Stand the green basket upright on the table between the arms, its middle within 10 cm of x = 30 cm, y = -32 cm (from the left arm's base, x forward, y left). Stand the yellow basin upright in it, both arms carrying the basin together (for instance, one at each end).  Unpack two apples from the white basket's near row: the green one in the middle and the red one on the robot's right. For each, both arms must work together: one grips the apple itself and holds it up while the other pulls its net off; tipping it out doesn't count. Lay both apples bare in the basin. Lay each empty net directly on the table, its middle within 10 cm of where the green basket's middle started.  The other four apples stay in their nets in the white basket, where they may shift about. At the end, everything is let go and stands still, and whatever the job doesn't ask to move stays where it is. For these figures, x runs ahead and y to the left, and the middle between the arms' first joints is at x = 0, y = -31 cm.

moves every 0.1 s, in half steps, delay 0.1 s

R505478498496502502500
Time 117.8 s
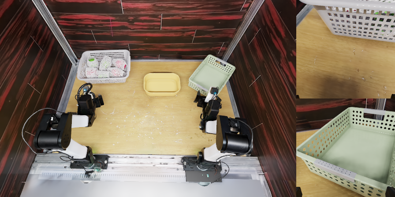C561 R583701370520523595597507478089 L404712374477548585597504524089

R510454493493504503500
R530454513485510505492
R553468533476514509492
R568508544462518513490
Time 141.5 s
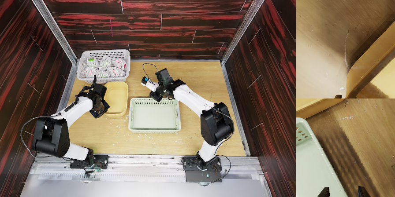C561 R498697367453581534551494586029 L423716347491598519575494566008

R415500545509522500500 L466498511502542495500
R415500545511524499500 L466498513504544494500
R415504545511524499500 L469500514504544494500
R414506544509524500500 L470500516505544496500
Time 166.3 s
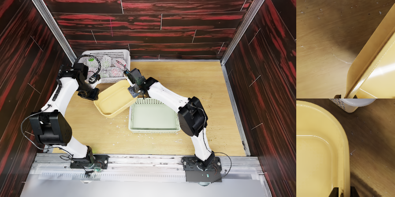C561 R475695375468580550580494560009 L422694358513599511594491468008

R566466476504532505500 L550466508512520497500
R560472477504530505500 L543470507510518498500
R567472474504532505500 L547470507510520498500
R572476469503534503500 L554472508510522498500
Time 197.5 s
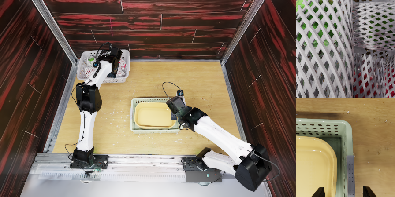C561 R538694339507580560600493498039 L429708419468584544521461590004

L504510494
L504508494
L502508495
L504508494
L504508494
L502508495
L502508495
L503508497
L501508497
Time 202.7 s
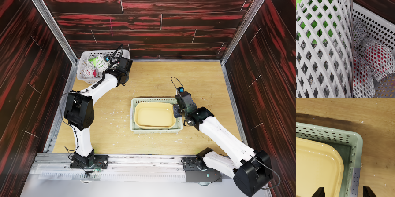C561 R537693344488578561598501518039 L440685404454553572579488560004

R452480520525438517500 L545424449518540516498
R453476522530440517495 L542426452521542517498
R452472520533440515495 L539430456521542517498
R452470520537442514500 L534434460524544518498
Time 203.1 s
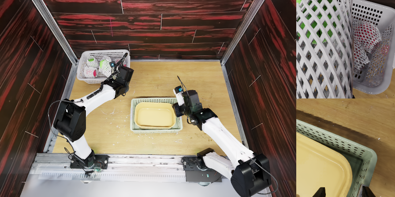C561 R533692347468572562591505541036 L448685392468552579592498539004

R452470520539442513500 L532434463524544520498
R454472519541444512500 L529432467526544519498
R456474518542446509500 L529430471528544518498
R457474517544446509500 L526430475528544518498
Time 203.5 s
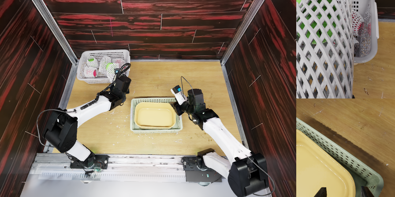C561 R529690351451561562579501561035 L453687382484551584599509513004

R459472517545448508500 L522432477529544520498
R460472514547450507500 L521432479531544519498
R461472511549450506500 L522434481531544519498
R463472510551452505500 L521432484532546518498
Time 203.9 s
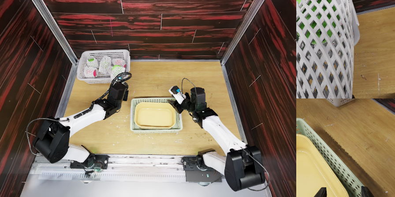C561 R525688355437549560565491576035 L455688375500549587597522488004

R465472510553454504500 L520432486532546518498
R466472507554456504495 L519430489533546515498
R468472506554456504495 L517430494535544515498
R469472505556458503500 L516430497535544515498
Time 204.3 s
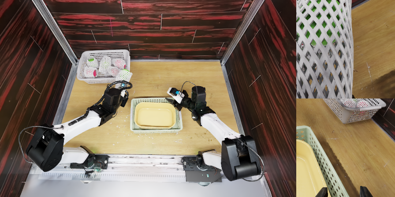C561 R522686359425536556550475583031 L459689369517548586587533464004

R471472504555460501500 L516432497537546514498
R472472502557462500500 L519430498539546513498
R474472501557462500500 L520430500539548513498
R477472502557464500500 L523428503541550512498
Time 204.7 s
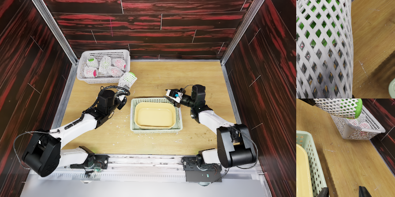C561 R518685361417524550536456582030 L460690365533548581572543446004

R477470504559464499500 L524428504543550511498
R476464505561464499500 L527430505544550509498
R477460506564466499500 L529430506544550509498
R477464504563468498500 L531432510544552509498
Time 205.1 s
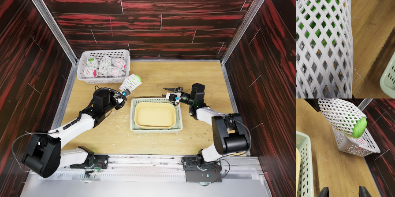C561 R516683364410514542524437574030 L463689364550545574553552433004

R479470503560468497500 L532438512544552509498
R481472502560470497500 L534436517544552509498
R482476504560470497500 L536426521547552507498
R483482501556472497495 L537420523547550507498
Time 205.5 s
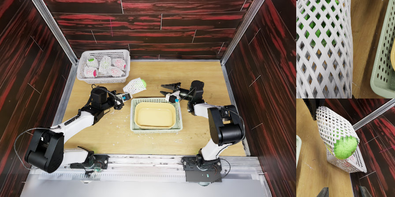C561 R512680367405505532515419557030 L467691362565544561530559425004

R485484500551476496495 L534426522545546506498
R489486496542480496500 L528436518537538505498
R492490493530484497500 L523446516533532505498
R496496491517490499500 L518450516531528506498
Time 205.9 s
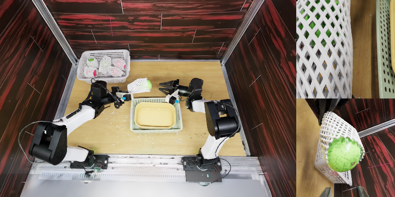C561 R510677368403500523509408538026 L472687363577541549510568428003

R497500493508492498500 L517450518530526504498
R498504495504494498500 L515452519528524505498
R498506496 L508456518525516502498
R498506496 L503458516522508499498
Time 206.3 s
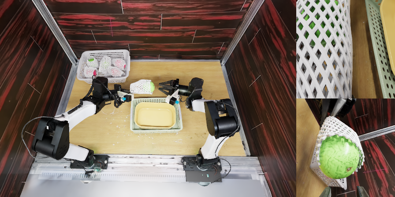C561 R510676367402499521508406533026 L475686363582541540498573431003

R499506498 L499460516519502498498
R499504498 L498460521518498496498
L498460521516498497498
L499458522518496496498
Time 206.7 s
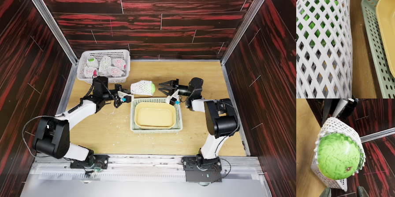C561 R510676367402500519507406532026 L475686362583541538495573432003

L498460521515496495498
L499468516514498496498
L497476512510498498498
L499482507506498499498
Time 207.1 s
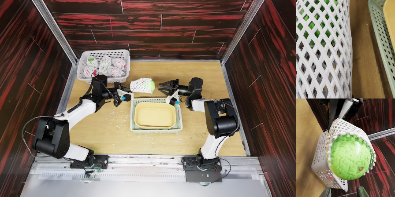C561 R510677367402500519506406533026 L475682365583538540496577436003

L501490502
L500494500
L499496498
hold
hold
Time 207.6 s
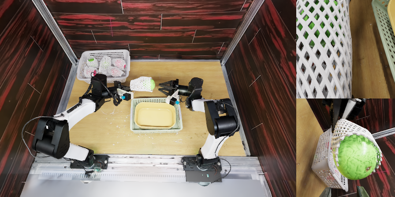C561 R510677367402500519506406533026 L475681365583537541497578437003

hold
L500504500
L500504500
L500504500
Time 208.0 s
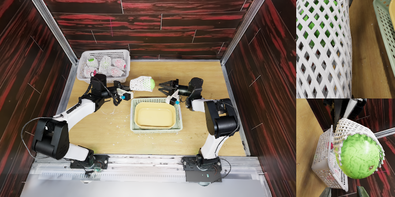C561 R510677367402500519506406533026 L475680365583536542497578438003

L500504500
L499504498
L499504498
R500500500500500500540
R500500500500500500540 L499504498
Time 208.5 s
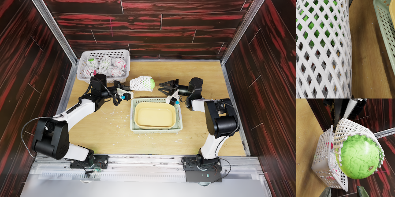C561 R510677367402500519506406533035 L475680366583536542497579438003

R500500500500500500536
R500500500500500500517
R500500500500500500508
hold
